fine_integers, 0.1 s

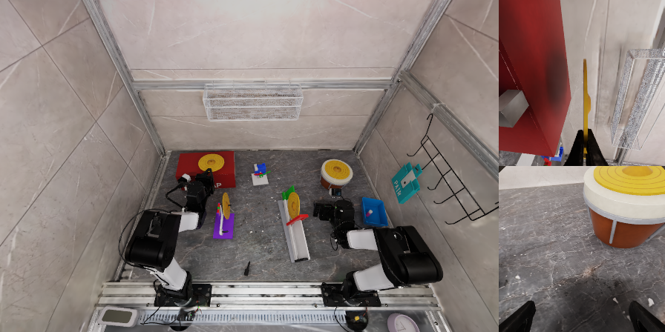R 354 -289 57, 86 0 -52, -3 -100 -6, 95. L 452 242 179, 99 -9 -11, 10 -1 99, 3. Camera -116 60 901, 64 0 -77, 0 -100 0
35439,-28924,5651,-27007,919,-15262,9480,45180,24235,17906,13351,12120,10958,296

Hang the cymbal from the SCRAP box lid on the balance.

35447,-28926,5664,-27003,921,-15269,9480,45026,24110,16885,14060,12337,10949,0
